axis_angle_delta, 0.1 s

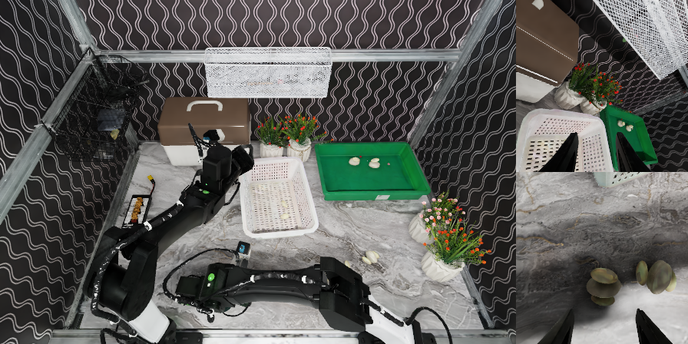R 151 110 61, 47 -15 -87, -29 -96 1, 58. L 468 98 254, 90 -35 -24, -9 -70 71, 38. Camera -124 56 884, 63 0 -78, 0 -100 0

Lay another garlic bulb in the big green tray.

right position: 0.6 0.0 -0.8; rotation: 0.28 -0.82 0.50 0.5; gripper: 5.9
left position: 0.1 0.0 -0.2; rotation: 0.58 0.78 0.22 0.4; gripper: 3.8
